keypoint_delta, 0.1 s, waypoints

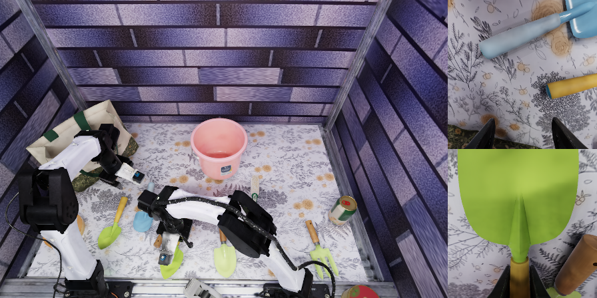R -158 849 308, -2 100 -5, -98 -1 19, 19. L -376 796 506, 9 100 4, -38 7 -92, 60. Camera 881, 0 77 64, 100 0 0

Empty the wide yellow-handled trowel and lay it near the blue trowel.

R504515495480499494517500486 L500500500498501496502500505
